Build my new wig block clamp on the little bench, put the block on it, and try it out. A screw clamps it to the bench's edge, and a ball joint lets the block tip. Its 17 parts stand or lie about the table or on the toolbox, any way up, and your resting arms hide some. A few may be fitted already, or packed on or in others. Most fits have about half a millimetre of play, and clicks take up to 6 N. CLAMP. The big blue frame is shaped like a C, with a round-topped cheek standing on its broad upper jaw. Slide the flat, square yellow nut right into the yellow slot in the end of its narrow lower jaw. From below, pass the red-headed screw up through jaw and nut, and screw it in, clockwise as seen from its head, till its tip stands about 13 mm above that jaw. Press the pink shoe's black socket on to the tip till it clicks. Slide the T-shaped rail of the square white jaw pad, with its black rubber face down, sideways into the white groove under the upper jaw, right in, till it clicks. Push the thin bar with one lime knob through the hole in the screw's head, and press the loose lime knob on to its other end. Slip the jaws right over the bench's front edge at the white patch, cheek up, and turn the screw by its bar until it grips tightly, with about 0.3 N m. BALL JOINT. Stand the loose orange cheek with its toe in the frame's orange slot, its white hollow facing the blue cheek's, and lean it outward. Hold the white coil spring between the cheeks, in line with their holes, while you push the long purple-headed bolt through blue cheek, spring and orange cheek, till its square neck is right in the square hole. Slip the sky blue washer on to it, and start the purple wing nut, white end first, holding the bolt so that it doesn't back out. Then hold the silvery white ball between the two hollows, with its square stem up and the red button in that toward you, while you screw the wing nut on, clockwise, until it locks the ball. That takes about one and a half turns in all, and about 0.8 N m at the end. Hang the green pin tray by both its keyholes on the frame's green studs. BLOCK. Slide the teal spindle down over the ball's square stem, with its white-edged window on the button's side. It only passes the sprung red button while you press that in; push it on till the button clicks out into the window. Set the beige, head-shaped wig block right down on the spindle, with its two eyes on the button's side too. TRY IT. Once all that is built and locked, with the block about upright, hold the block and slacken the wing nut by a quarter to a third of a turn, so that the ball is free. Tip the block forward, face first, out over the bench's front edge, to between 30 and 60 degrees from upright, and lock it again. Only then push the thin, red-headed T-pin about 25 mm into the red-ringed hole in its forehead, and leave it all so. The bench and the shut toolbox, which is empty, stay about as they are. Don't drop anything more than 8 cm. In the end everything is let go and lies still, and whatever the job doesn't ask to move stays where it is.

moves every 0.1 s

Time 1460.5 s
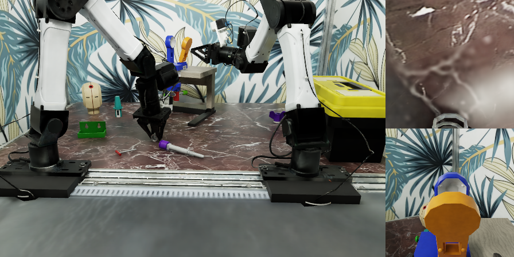C519 R501524533409490541541500591058 L472590481509597523592501461024

L499500501500500500522
L499500501500500500519
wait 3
L495490494498500502500
L490481487496501503500
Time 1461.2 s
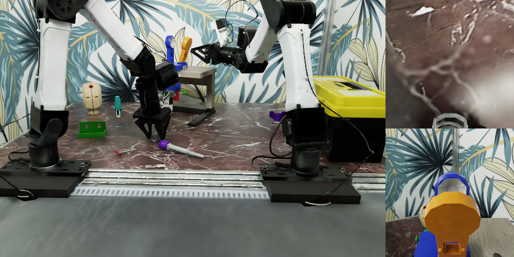C519 R501524533409490541541500591058 L471590480508597522592502461044

L490469485495503502500
L494457488496505499500
L499458495497512497500
L501467497497518497500
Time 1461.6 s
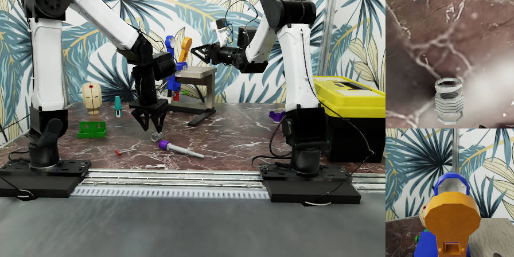C519 R501524533409490541541500591058 L470582477509598518590500456044

L497478495495522498500
L494482493494525498500
L495479493494526496500
L498476493495527494500
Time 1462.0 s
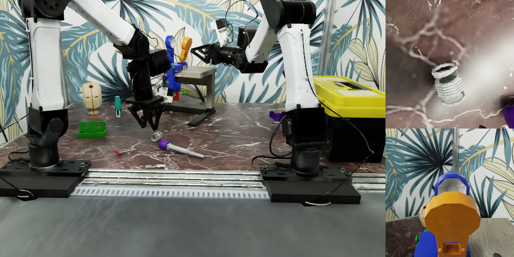C519 R501524533409490541541500591058 L467579475512599508577496436044

L500473493496528493500
L500473492497528492500
L499473491497528491500
L499473491497528490500
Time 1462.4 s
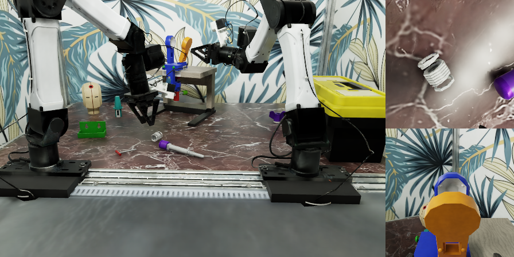C519 R501524533409490541541500591058 L466575474518598499558489419044

L500472492498528488500
L502471493499528487500
L504475492500527486500
L507480492501527485500
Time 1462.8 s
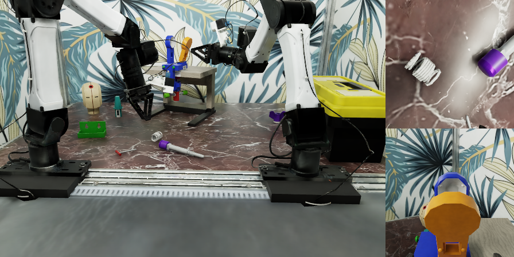C519 R501524533409490541541500591058 L466571472526596491534482408044

L510488491501527484500
L512494492502526484500
L512500491502526483500
L512505490501525483500
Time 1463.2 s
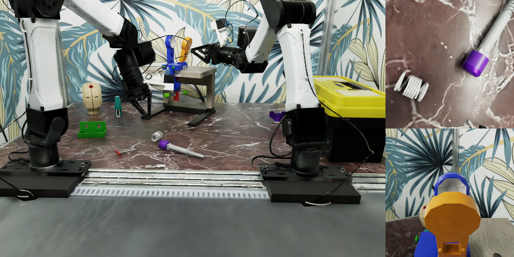C519 R501524533409490541541500591058 L468570471535593487511482402044

L511508489501525483500
L512508490502524483500
L512507490503524482500
L512506491503523481500
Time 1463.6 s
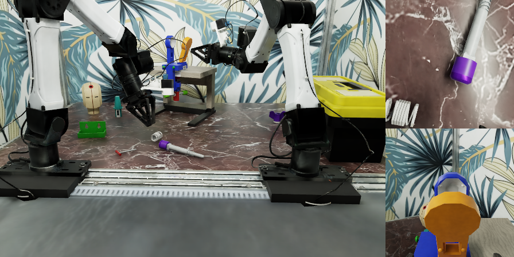C519 R501524533409490541541500591058 L471574468543588478483484403044

L509502493502517485500
L508501493502515485500
L508500492502514485500
L507501491501514486500
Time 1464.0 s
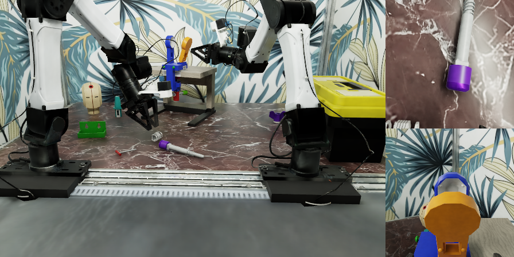C519 R501524533409490541541500591058 L472576467549584475469490406044

L506502491501514486500
L506502491502514486500
L505501490502513486500
L505499492500509489500
